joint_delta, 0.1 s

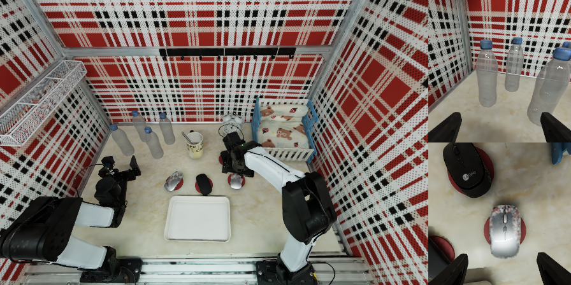R joints 27 104 78 -49 9 34, 365 -154 96, 29 -3 -96, -16 -99 -2, 74. L joints -1 90 12 76 -14 -3, 372 339 157, 97 23 -4, 23 -97 4, 86. Camera -49 -60 796, 64 1 -77, 1 -100 0

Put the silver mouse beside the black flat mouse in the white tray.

R492543442597500497499
